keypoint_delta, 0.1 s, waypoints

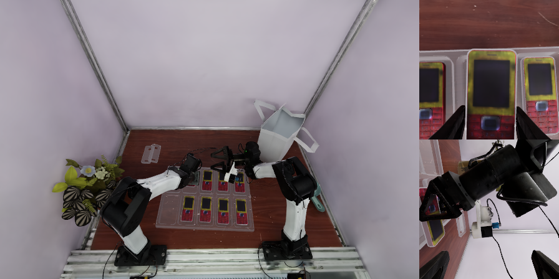R 40 722 476, -99 2 -11, -2 -100 2, 94. L -70 844 460, 10 86 50, 99 -6 -9, 55. Camera 903, 2 76 65, 100 -3 0

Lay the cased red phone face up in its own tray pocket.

R500500500499496500500505500 L503507502449501511529495500
